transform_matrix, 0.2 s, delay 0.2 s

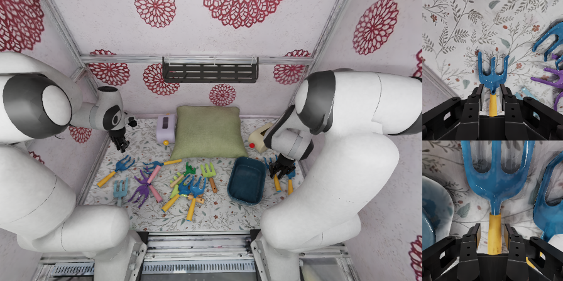R 310 -392 34, -22 16 -96, 1 -99 -17, 34. L 426 401 129, -14 17 -97, -58 -81 -5, 23. Camera -129 -35 868, 63 -2 -78, -2 -100 1
right matrix: 0.974 0.007 -0.225 0.310 0.045 -0.986 0.161 -0.392 -0.221 -0.167 -0.961 0.034; gripper: 0.034
left matrix: 0.800 -0.582 -0.145 0.426 -0.559 -0.812 0.169 0.401 -0.216 -0.054 -0.975 0.129; gripper: 0.023

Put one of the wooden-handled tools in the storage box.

right matrix: 0.973 0.007 -0.231 0.317 0.044 -0.987 0.157 -0.396 -0.227 -0.163 -0.960 0.091
left gripper: 0.022
